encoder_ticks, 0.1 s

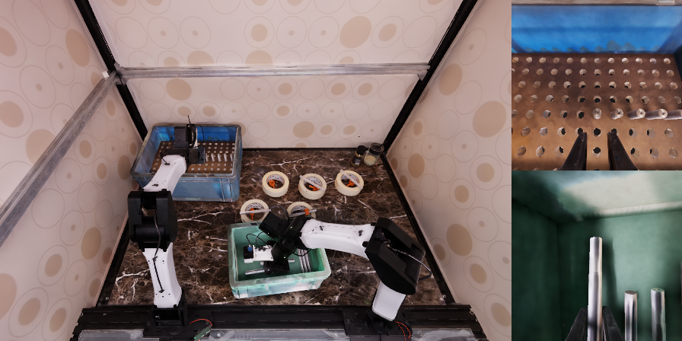R joints 56 103 63 -37 -23 -34, 150 27 39, -21 39 -90, 98 7 -20, 11. L joints 0 118 100 -26 1 1, 570 304 160, 72 -1 -69, -1 -100 0, 22. Camera -126 66 886, 64 0 -77, -1 -100 0
2682,3224,2769,1622,1785,1663,11,2049,3387,3183,1756,2055,2055,22

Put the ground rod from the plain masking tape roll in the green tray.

2674,3251,2755,1673,1775,1661,0,2050,3431,3197,1784,2056,2057,20
